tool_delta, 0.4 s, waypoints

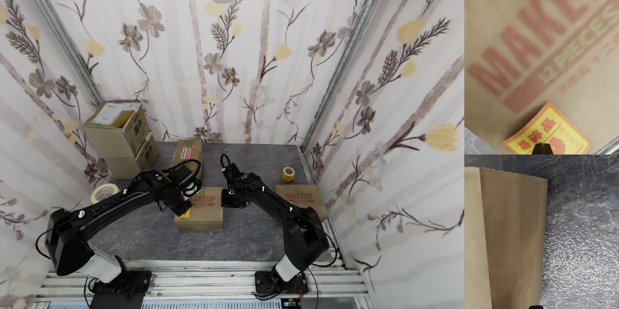R 7 764 384, -28 95 13, 96 28 5, 0. L -176 729 345, 12 98 12, 73 0 -68, 0. Camera 883, 2 75 67, 100 -3 0

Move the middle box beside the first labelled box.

R500500500500500500500 L493498472500498501500
